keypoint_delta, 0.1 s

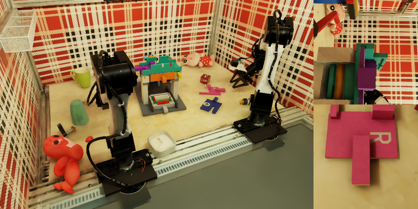R 424 588 1035, -68 73 4, 4 -2 100, 49. L -111 435 856, 51 0 86, 1 -100 0, 31. Camera 640, 0 58 82, 100 0 0

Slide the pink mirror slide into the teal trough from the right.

R500498497494493494495496503 L500500500500496500500505500
